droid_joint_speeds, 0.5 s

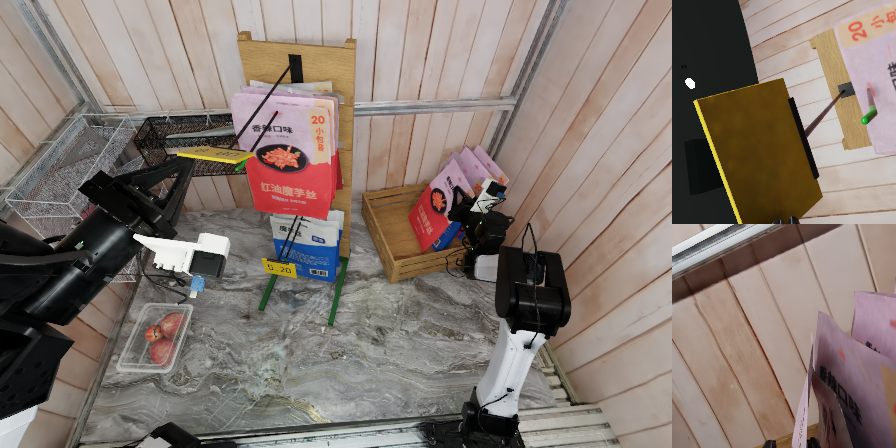R joints -15 117 60 66 -18 26, 549 -402 229, 99 4 15, 10 -92 -39, 14. L joints -30 60 100 -27 8 112, 221 148 617, 76 -61 23, 42 19 -89, 2. Camera -94 -9 858, 66 -4 -75, -8 -100 -1

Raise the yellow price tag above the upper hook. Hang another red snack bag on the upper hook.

[0.00, 0.00, 0.00, -0.01, 0.01, -0.02, 0.99, 0.00, 0.00, 0.00, 0.00, 0.00, 0.00, 0.98]
